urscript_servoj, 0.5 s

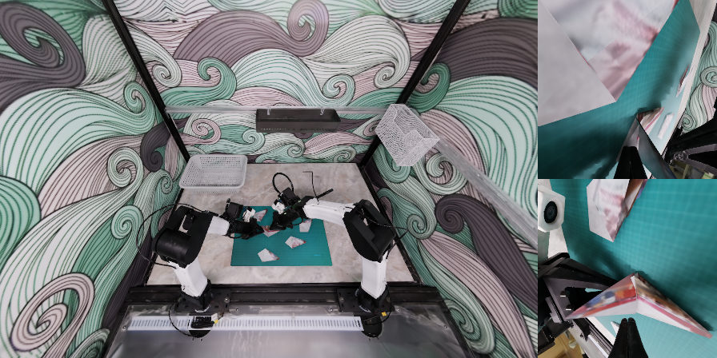R joints 40 117 74 -26 -34 39, 275 45 46, -12 62 -78, 8 -77 -63, 0. L joints -17 105 37 7 47 -38, 273 90 16, 9 -80 -59, 8 -59 80, 0. Camera -58 59 800, 65 0 -76, 0 -100 0
servoj([0.6924, 2.0403, 1.2867, -0.4575, -0.5925, 0.6825]) # right
rq_move(255) # right
servoj([-0.2922, 1.8298, 0.6385, 0.1220, 0.8227, -0.6596]) # left
rq_move(255) # left

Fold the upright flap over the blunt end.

servoj([0.6763, 2.0917, 1.2112, -0.3231, -0.5911, 0.6410]) # right
servoj([-0.2914, 1.8316, 0.6392, 0.0975, 0.7901, -0.6616]) # left
